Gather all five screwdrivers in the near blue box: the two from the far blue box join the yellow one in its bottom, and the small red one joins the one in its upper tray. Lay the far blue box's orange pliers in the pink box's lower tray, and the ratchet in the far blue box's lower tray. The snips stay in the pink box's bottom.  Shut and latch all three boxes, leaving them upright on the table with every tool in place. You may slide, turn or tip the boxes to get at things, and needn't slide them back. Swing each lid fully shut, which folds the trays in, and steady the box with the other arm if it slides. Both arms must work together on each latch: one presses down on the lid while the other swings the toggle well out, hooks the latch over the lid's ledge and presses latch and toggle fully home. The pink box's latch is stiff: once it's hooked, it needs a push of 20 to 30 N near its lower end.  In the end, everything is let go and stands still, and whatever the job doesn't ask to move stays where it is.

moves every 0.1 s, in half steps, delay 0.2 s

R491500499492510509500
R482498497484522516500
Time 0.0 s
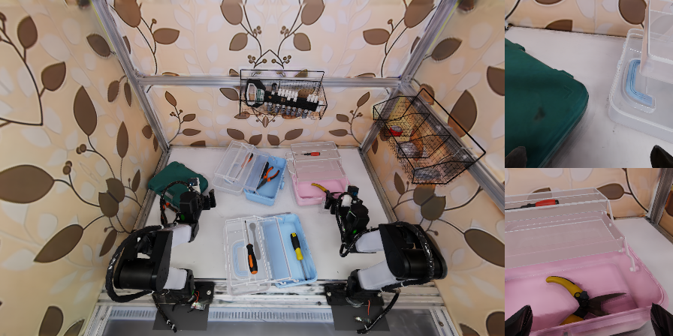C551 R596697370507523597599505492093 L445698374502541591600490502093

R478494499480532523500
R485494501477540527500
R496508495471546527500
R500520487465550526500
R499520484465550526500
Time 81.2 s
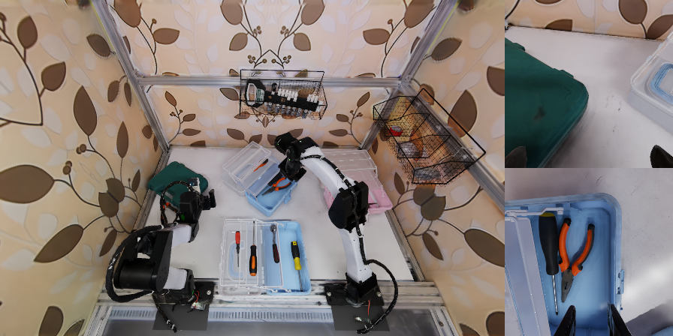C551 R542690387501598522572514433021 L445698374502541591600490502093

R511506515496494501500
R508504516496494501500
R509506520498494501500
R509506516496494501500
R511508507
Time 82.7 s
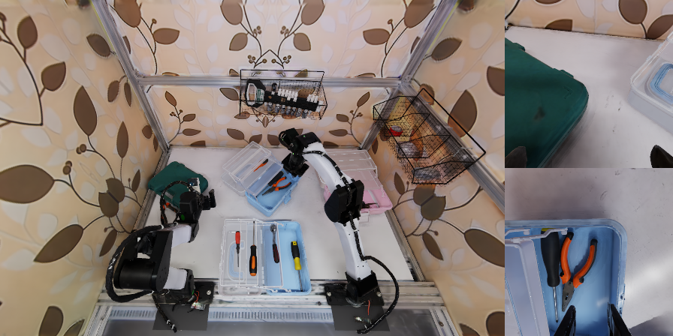C551 R545691392499598518574513435021 L445698374502541591600490502093

R497528505495500497500
R497558511491498497500
R497556511491498497500
R498568513489498497500
R497564518489498499500
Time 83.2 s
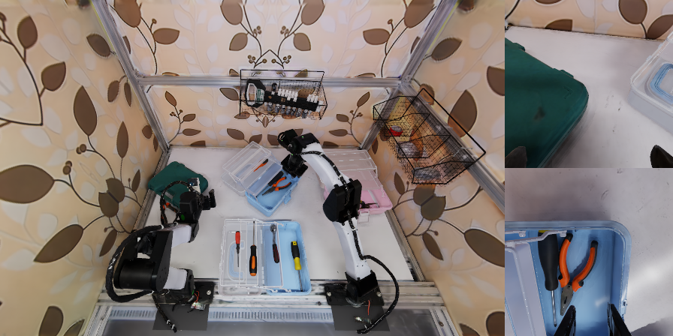C551 R545696392500599515575510435021 L445698374502541591600490502093

R496544518494498500500
R498546513
R499544504494498500500
R501534502
R499538504
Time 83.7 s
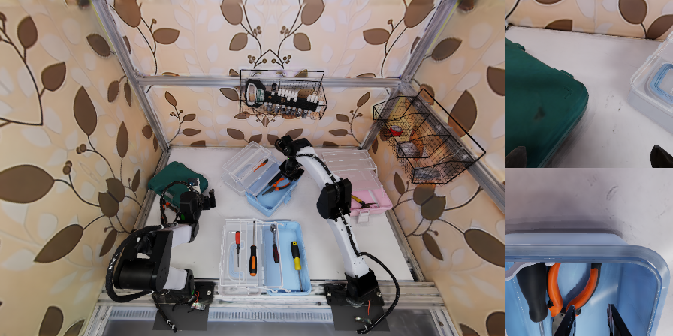C551 R545708395501600509576505435021 L445698374502541591600490502093

R501540504
R501538502
R499522504
R500508506
R500508506502500499500
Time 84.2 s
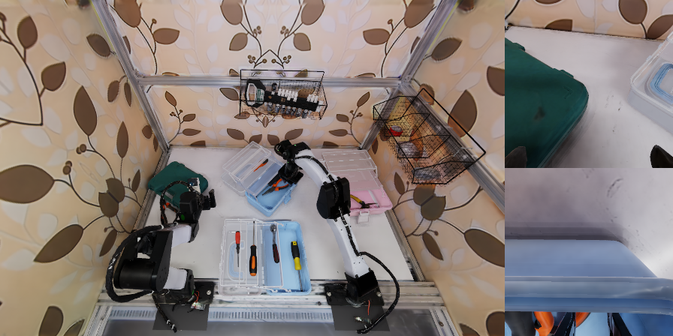C551 R545715395501600507577504436021 L445698374502541591600490502093

R503516501499500496500
R502516499
R503520501
R503520501496502495500
R503516503498502494500
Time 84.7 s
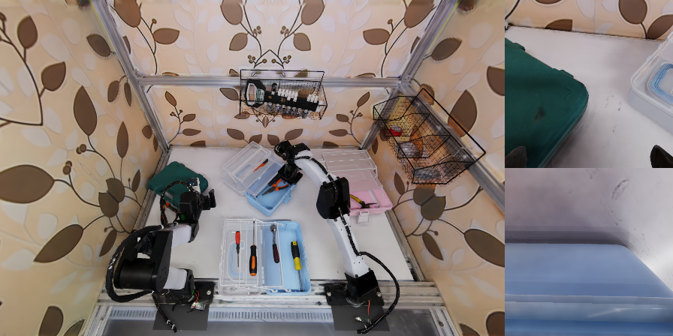C551 R545716396501600507577504436021 L445698374502541591600490502093

R503516503497502492500
R508518497495502491500
R508514497497502492500
R509510495497502492479
R509506495498502494479
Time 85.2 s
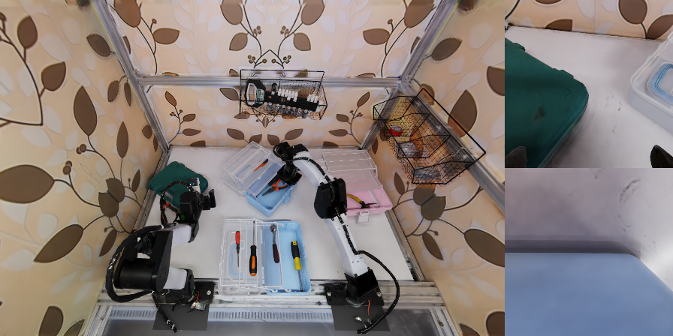C551 R544719397502600506577502436021 L445698374502541591600490502093

R508506493498502494488
R509506495498502494489
R508506493498502494489
R509506495498502494490
R509506495498502494490
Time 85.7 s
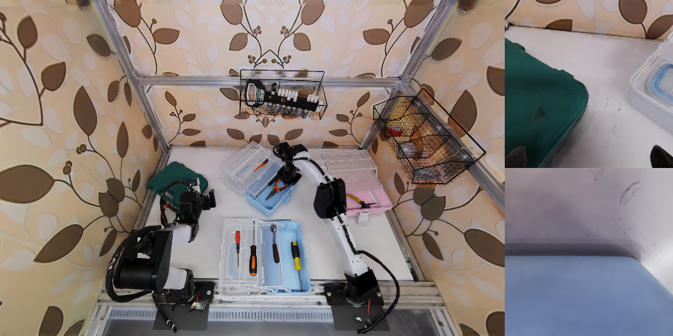C551 R545719397502600506577502436012 L445698374502541591600490502093

R509506495498502494490
R509506495498502494490
R509506495
R509506495
R507506496
R507506496
R507504496
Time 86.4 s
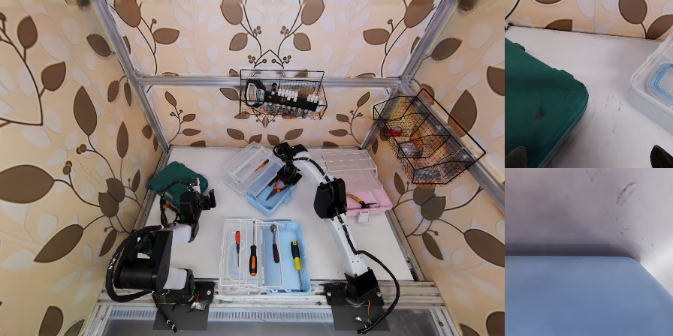C551 R545720397503600506576501435012 L445698374502541591600490502093

R507506496
R505486496502500499490
R504466494506500504490
R502438493509498510490
R495410497513498515490
R485372505520496521490
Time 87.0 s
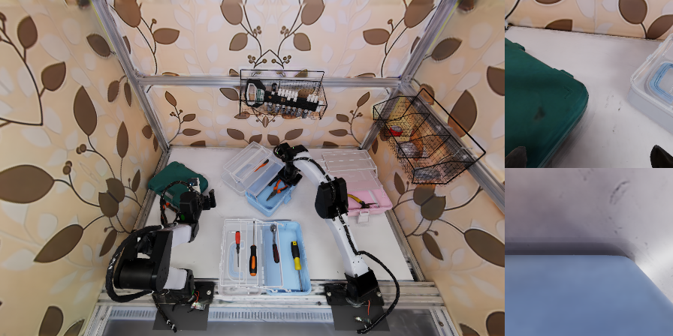C551 R546719395504600505576501435012 L445698374502541591600490502093

R478338509523496526490
R478354509521496525490
R475342508527496525490
R475336502531494523490
R484344497530486522490
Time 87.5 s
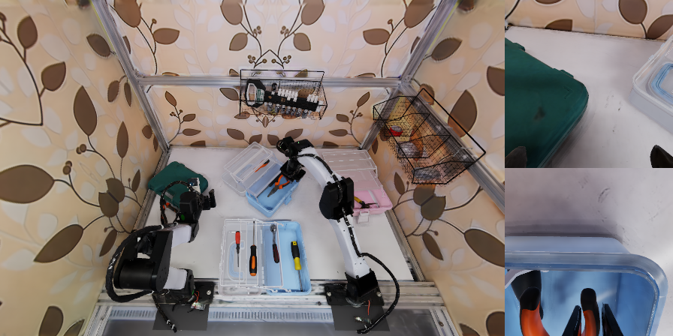C551 R546707395501599510576506435012 L445698374502541591600490502093

R492350501532476519490
R505382503528462514490
R516416499521450508490
R527444498516444503490
R525450504516440503490
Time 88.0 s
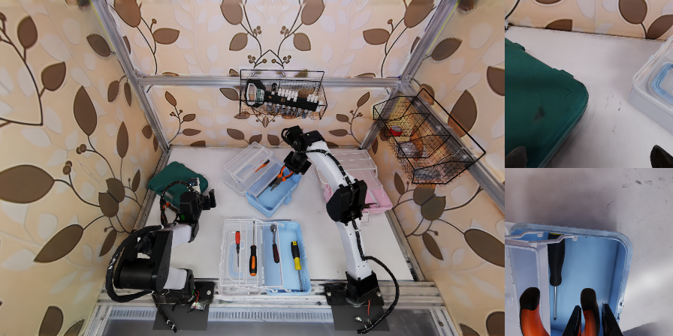C551 R548689393496598520581514444012 L445698374502541591600490502093

R518444511521436506490
R515436512523434507490
R514432510523434507490
R515432512523434507490
R516436511523434505490
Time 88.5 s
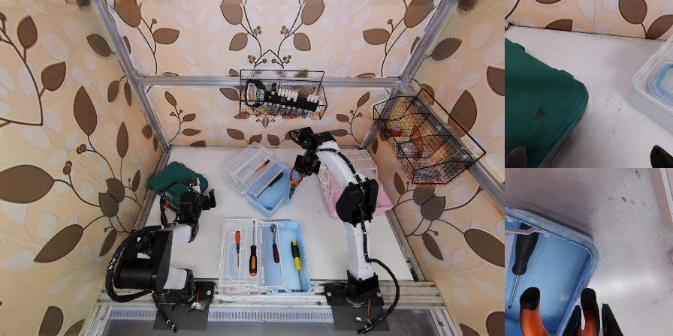C551 R558690391497599516596507471012 L445698374502541591600490502093

R517442507521434506490
R517442507520432504490
R517440507523432505490
R517440507523432505490
R518440504520434504490
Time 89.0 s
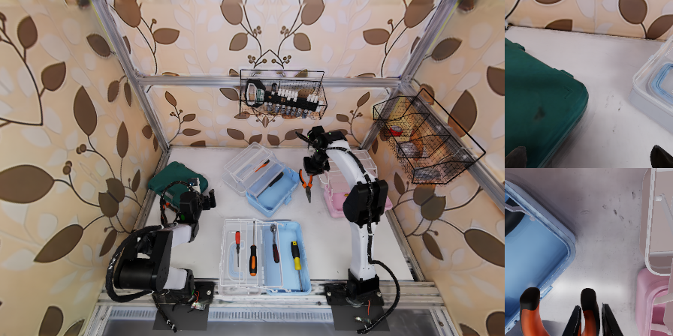C551 R567689390496599515600503506012 L445698374502541591600490502093

R517440507522434503490
R516442505520434504490
R518442503520432504490
R520442502520432504490
R521444499520432502490
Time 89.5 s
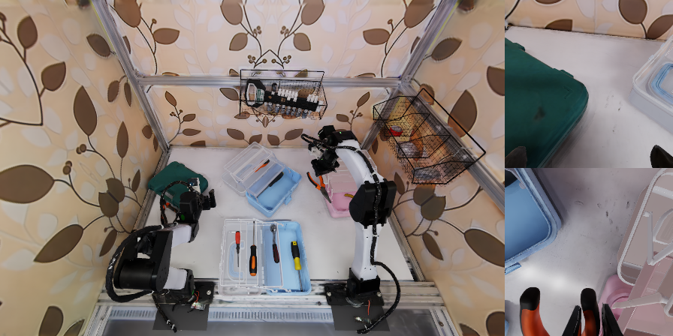C551 R576688390496599515592498540012 L445698374502541591600490502093

R520446498518434503490
R518446498518434503490
R518446498518434503490
R518446496518432503490
R520446496520432502490
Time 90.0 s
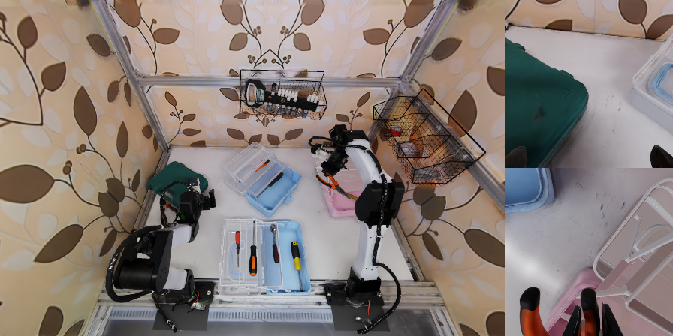C551 R585687389495599514572493569012 L445698374502541591600490502093

R520444496519434500490
R520446496519434500490
R519446500519434500490
R521448499519434500490
R506448500518450504490
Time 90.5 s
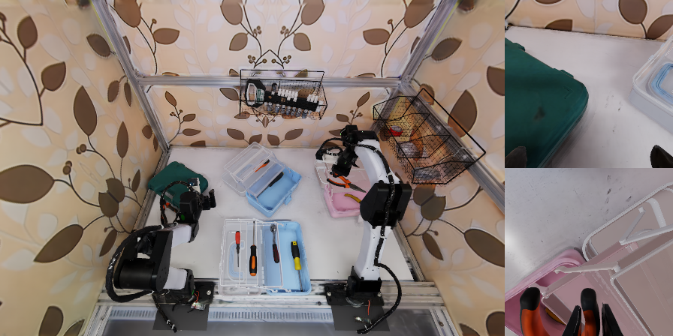C551 R594687388496599513543490589012 L445698374502541591600490502093

R503446501518452504490
R501446502516454505490
R503446501516456505490
R493444504517466507490
R496446506519472506490
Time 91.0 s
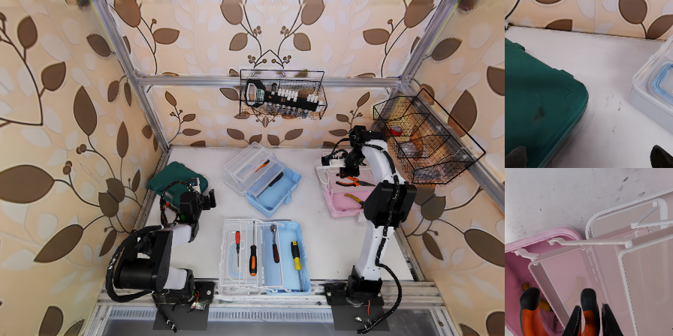C551 R600687387496599512517489598012 L445698374502541591600490502093

R494448508519472506490
R496448508519470506490
R500448506519470506490
R500446506519472506490
R494446508519478506490
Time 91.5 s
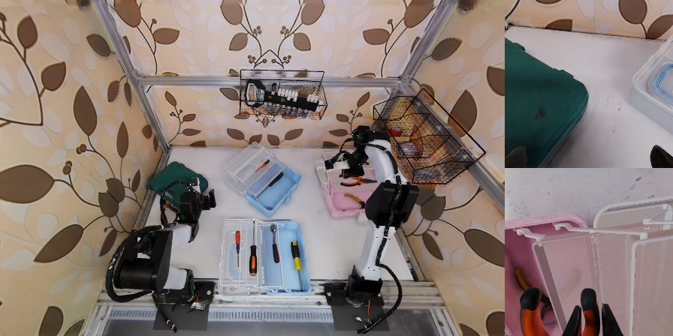C551 R603686386496599511502489599012 L445698374502541591600490502093

R486446509518484509490
R482446508518488509490
R480446509518492511490
R480446511518492511490
R480446511518494511490
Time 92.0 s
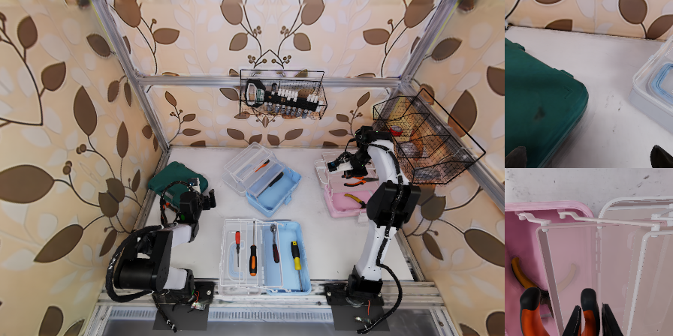C551 R605686386496599511494489599012 L445698374502541591600490502093

R484450509516496510490
R487462506513496506490
R492482503506498504490
hold
R501510502
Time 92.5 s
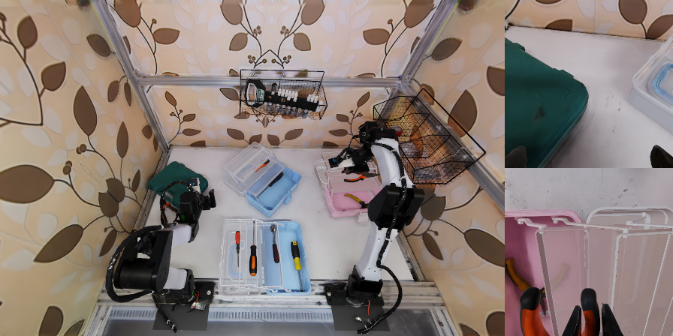C551 R603679387492598519492481598012 L445698374502541591600490502093

R503510501
R503510503
R503510503
R501510502
R501508502
R501508502
R501508502
R501508502
R501508502
R501508502
R501506502
R503504501
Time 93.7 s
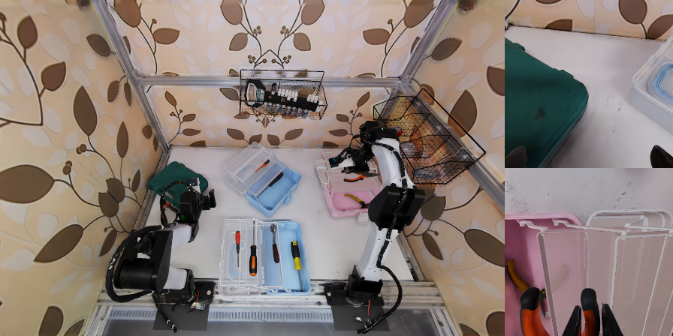C551 R603679387491598519491480598012 L445698374502541591600490502093

hold
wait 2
R497530499
R493558498
R493552498
R497530509508502497490
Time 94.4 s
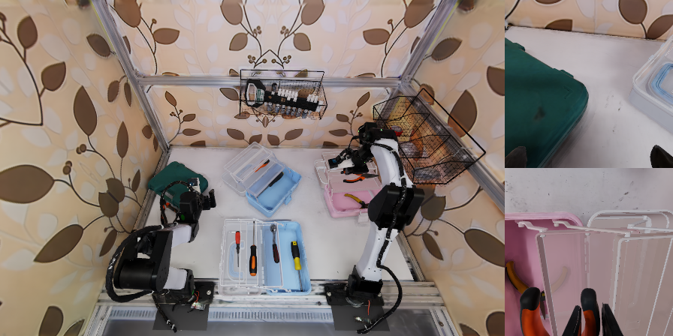C551 R603681387491598518491481598012 L445698374502541591600490502093

R497508524516502497490
R496504520514502497490
R494506513512502498490
R491512511508500499490
R491520511506500500490
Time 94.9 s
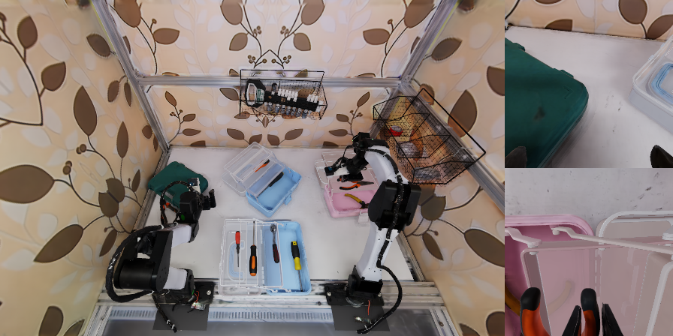C551 R603694387491599515492484598012 L445698374502541591600490502093

R489520512
R490526509
R490530508
R489534510
R489540510
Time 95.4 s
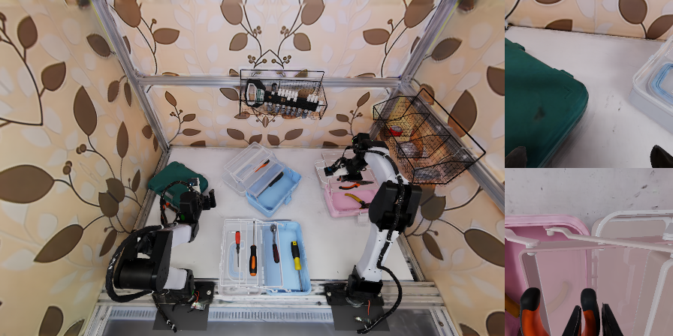C551 R603694387492598518492482598012 L445698374502541591600490502093

R487544511
R487550513
R487548513499500504514
R487548511499500504511
R487544511497498505508
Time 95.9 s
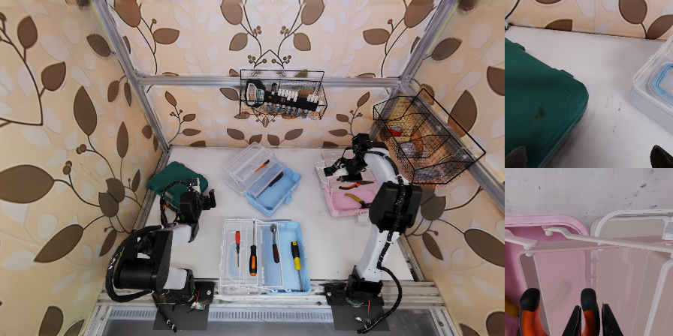C551 R603694388493598519492480598012 L445698374502541591600490502093

R487520506
R487504504
R486500503
R487500500
R491502499
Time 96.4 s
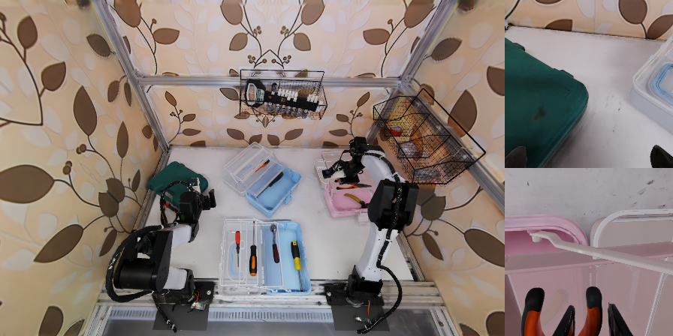C551 R603700389493598519492480598023 L445698374502541591600490502093

R495500497
hold
hold
hold
hold
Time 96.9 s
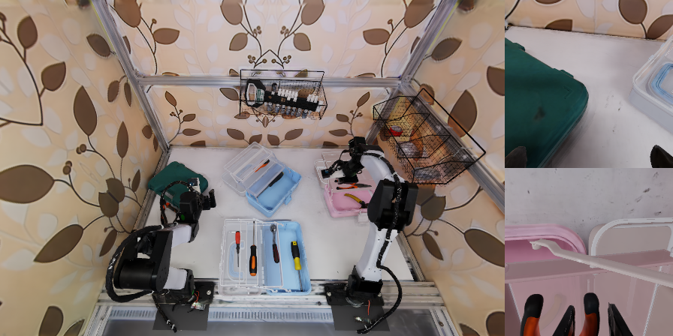C551 R601700390491598519491480598023 L445698374502541591600490502093

R502482493
R504464488
R508438485
R510414484
R512400479502502499500
R511396471
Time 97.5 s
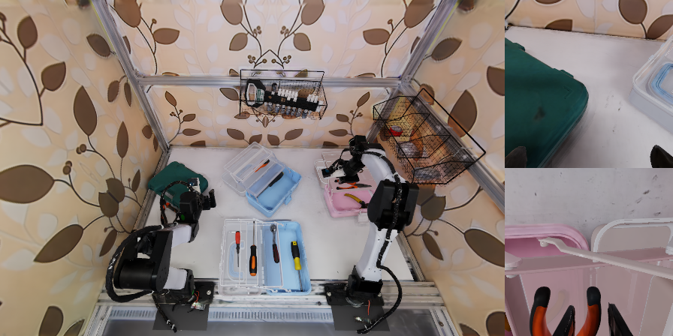C551 R601697389491598518492481598023 L445698374502541591600490502093

R500416468501512502500
R489436468499524504500
R478462471498538507500
R472474480501548508500
R461482485503552509500
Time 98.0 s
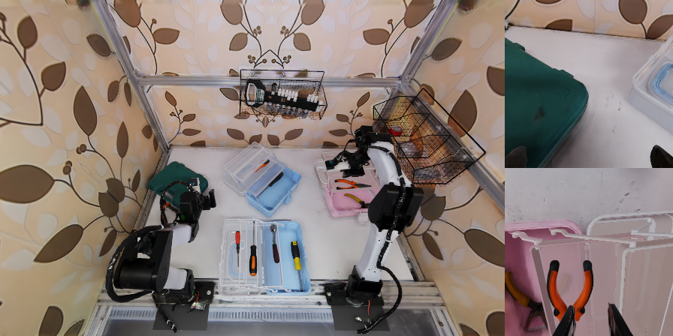C551 R601684387491598519498481598023 L445698374502541591600490502093

R463486491505556509500
R468484498507560508500
R472482505509562508500
R472482505510562505500
R472484505510562505500
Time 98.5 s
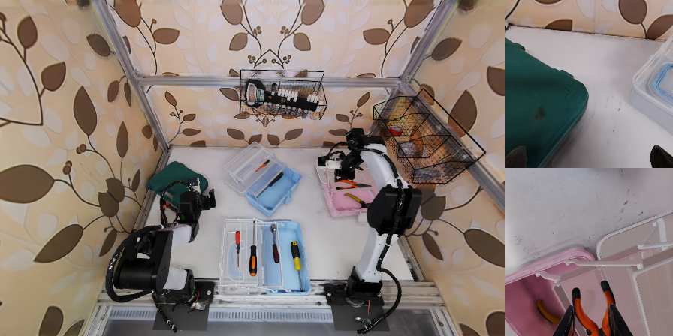C551 R592685384490598517528486595023 L445698374502541591600490502093

R472482505510562505500
R475482506513562506500
R475482508513564506505
R475482506513564506505
R474480511513564506507
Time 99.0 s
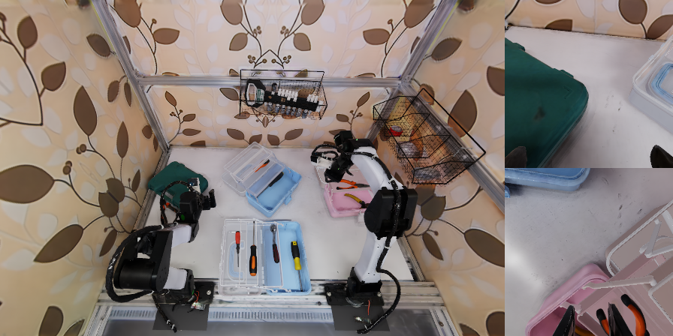C551 R584687383492598519559490580023 L445698374502541591600490502093

R473482509513562506500
R475482508513562506506
R475482508513562506500
R476480510515564506506
R474480511515564506500
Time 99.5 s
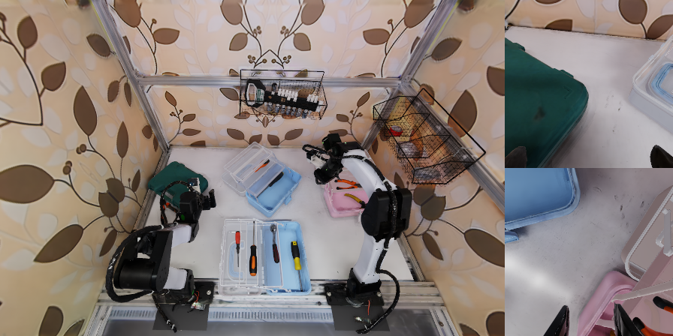C551 R575689382494598521583493555033 L445698374502541591600490502093

R476482510515564506505
R476482510513564506500
R477486512513564506505
R477490512513564506500
R475492514513564506500
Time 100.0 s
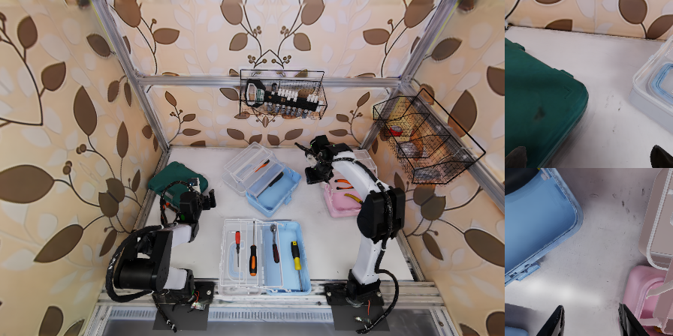C551 R567690381497597523597497523041 L445698374502541591600490502093

R476494516511564507500
R475498519511564507500
R475498521510564505500
R475496519510562505500
R474494517510562505500
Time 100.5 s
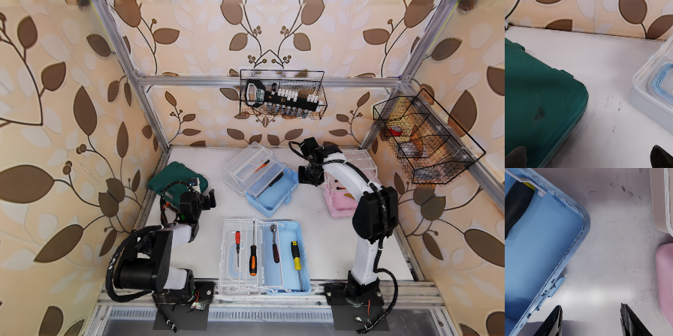C551 R559691380500597524599503488043 L445698374502541591600490502093

R477494514510560505500
R484492514509554503500
R490492514509548501500
R501490515509534497500
R503490514509530497500
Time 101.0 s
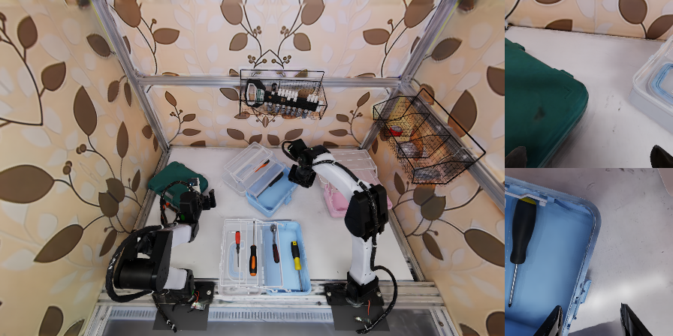C551 R551693380502597524590508457043 L445698374502541591600490502093

R503492514509528495500
R497492516509528497500
R496494514508528497500
R498492513507526496500
R505490515509518495500
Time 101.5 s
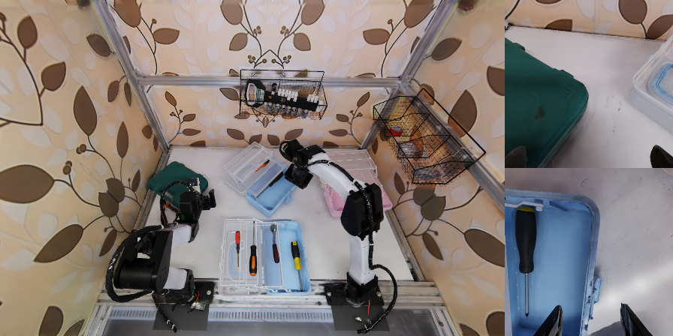C551 R549693380504597523582510443043 L445698374502541591600490502093

R511488513508512493500
R515488512508508493500
R515490512508504491500
R515488514508504491500
R515488514508502491500
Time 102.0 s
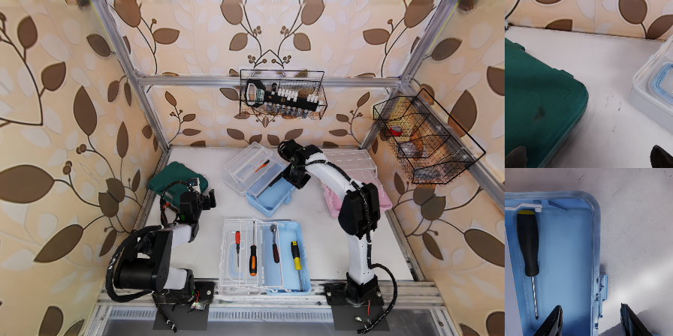C551 R547694381504597523576512436043 L445698374502541591600490502093

R511490513508502493500
R508494510506502494500
R504496505
R503498501
hold
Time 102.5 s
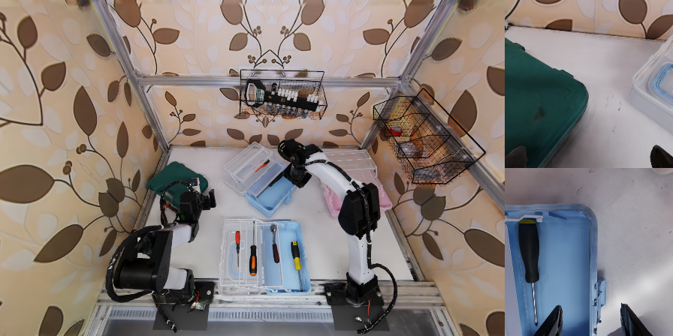C551 R549692382508596526575511435043 L445698374502541591600490502093

hold
hold
R501530502499498503500
R504554505
R506564506
R504560513
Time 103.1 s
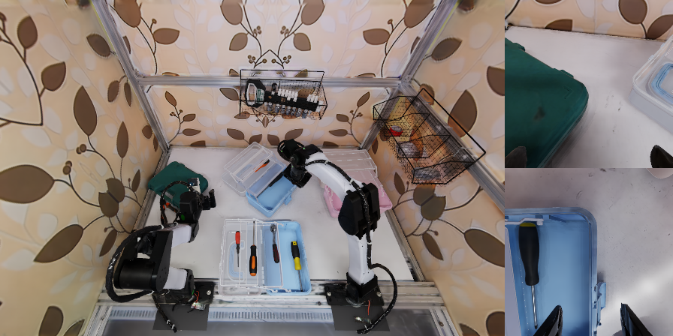C551 R549694382509596526575510435043 L445698374502541591600490502093

R501548521504496505500
R501548521501496504500
R505546515
R504538511
R504534507
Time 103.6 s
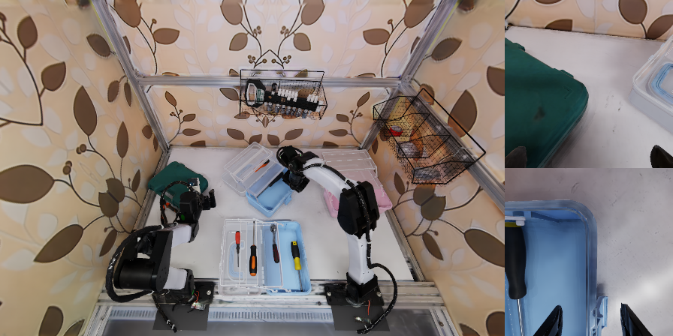C551 R549703383509596527575511435043 L445698374502541591600490502093

R504532505
R506534504
R506536504
R506536504
R505530503
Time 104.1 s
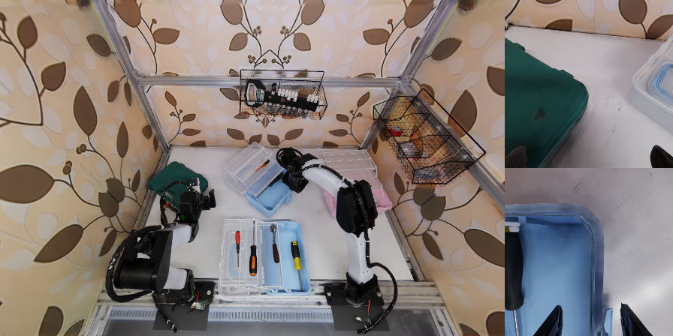C551 R549706385509596527576511435043 L445698374502541591600490502093

R506524500497496503460
R506520498497496503460
R506518498497498503479
R504516499497498503492
R504516499497498503492
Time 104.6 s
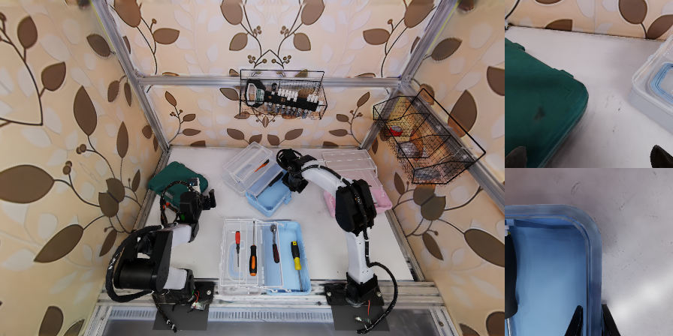C551 R549709385510596527576511436009 L445698374502541591600490502093

R504516499497498503492
R502516499
R503516497
R503516497
R501516497
R501516497
R503516497
R501516497
R503516497
R504516499
R501516497
R503516497
R504516499
R503516497503498509492
R505514496510498518492
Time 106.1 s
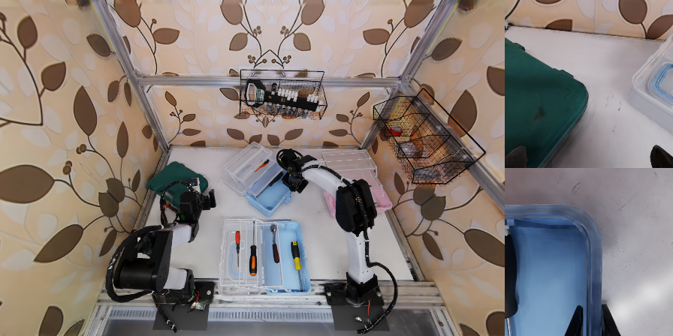C551 R549709386509596528576511436009 L445698374502541591600490502093

R505514496514498525492
R503512497517498526492
R503512497518498528492
R501512497518500530492
R501512497518498530492
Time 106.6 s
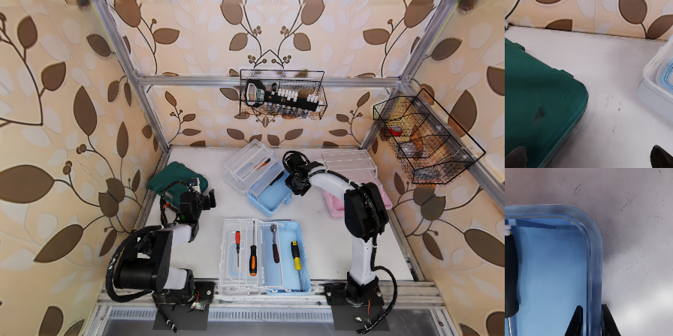C551 R551709385499593536575525438009 L445698374502541591600490502093

R500512500518498528492
R498512501515498527492
R498512501514498525492
R496512501513500525492
R496510501512500523492
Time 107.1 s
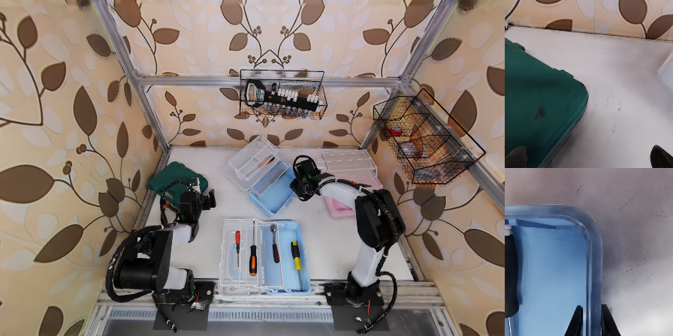C551 R552710383486587547570543442009 L445698374502541591600490502093

R497510503512500523492
R496510501512500523492
R495510504511500520492
R493508504505500515492
R491508505501500510492
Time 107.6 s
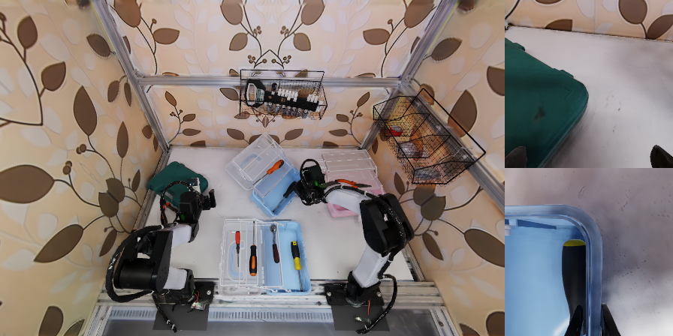C551 R553710383477581554565554447009 L445698374502541591600490502093

R492506503501500508492
R492508503501500508492
R492508503501500508492
R489506506491500499492
R485504507484500489492
R484502509476502478492
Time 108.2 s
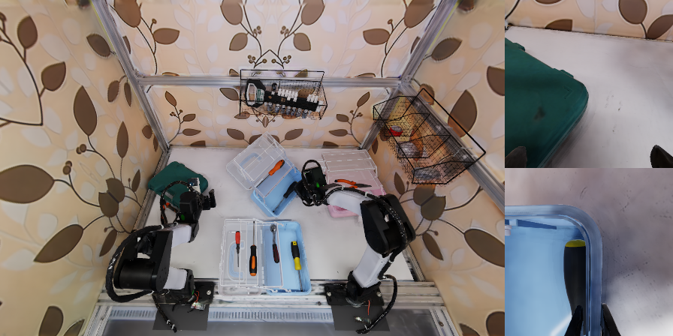C551 R554710383476579556564556448010 L445698374502541591600490502093

R487502506472504473492
R488504502470504474492
R489506499472502473492
R493508498473502477492
R496510495477504480492
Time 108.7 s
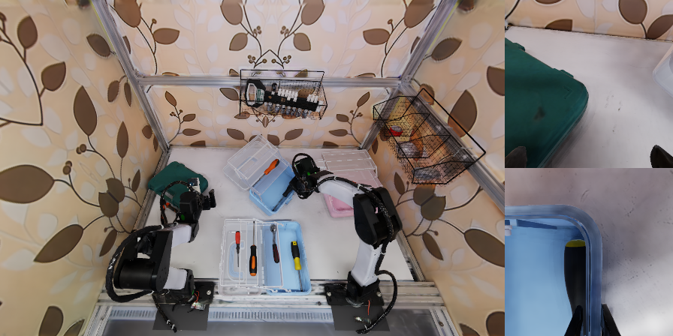C551 R552709386489589544572538442010 L445698374502541591600490502093

R497510492477504482492
R499512490477504482492
R501514489478504484492
R503516489480504484492
R504516486484504489531
